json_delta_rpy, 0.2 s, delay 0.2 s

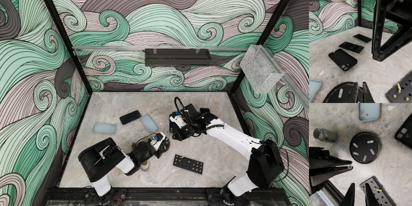R 262 -51 152, 11 49 -87, 51 -78 -37, 16. L 257 2 114, 63 -74 -22, -76 -65 -1, 10. Camera -135 62 908, 64 0 -77, 0 -100 0

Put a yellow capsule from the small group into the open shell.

{"right": {"position": {"x": -7.0, "y": -6.4, "z": -8.0}, "rotation": {"roll": -2.3, "pitch": 2.5, "yaw": -6.4}, "grip": 0.18}, "left": {"grip": 0.07}}
